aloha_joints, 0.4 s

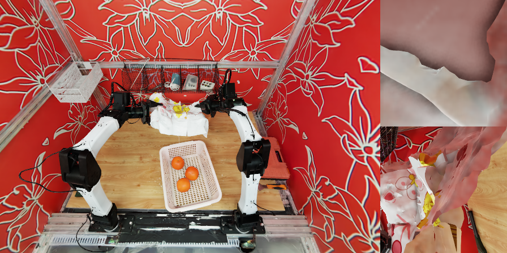R joints 8 119 118 -43 -57 61, 489 -96 295, 29 89 -36, -26 -29 -92, 13. L joints -9 103 93 -22 55 -80, 449 98 299, 36 -88 -30, 38 -15 91, 70. Camera -139 -67 871, 65 1 -76, 1 -100 0
[-0.151, 1.803, 1.624, -0.380, 0.968, -1.398, 0.76, 0.143, 2.078, 2.067, -0.743, -0.992, 1.071, 0.15]

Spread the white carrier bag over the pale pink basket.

[-0.207, 1.610, 1.344, -0.262, 0.928, -1.438, 0.34, 0.130, 1.813, 1.673, -0.614, -0.990, 1.072, 0.00]
